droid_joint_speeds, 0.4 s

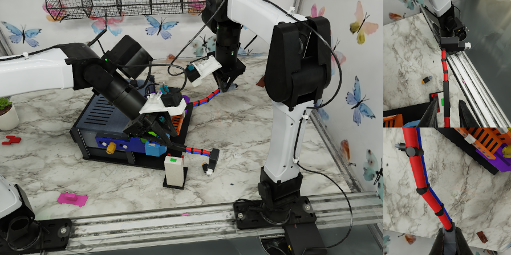R joints 17 101 97 -86 1 -92, 307 -216 197, 1 0 -100, 95 31 1, 14. L joints -57 88 74 -47 38 48, 113 -56 219, -30 -65 -70, -91 42 -1, 29. Camera -307 -70 685, 69 -6 -72, -10 -100 -1

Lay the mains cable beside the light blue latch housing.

[0.00, 0.00, 0.00, 0.00, 0.00, 0.00, 1.00, -0.05, 0.03, -0.06, 0.13, -0.03, -0.06, 0.76]
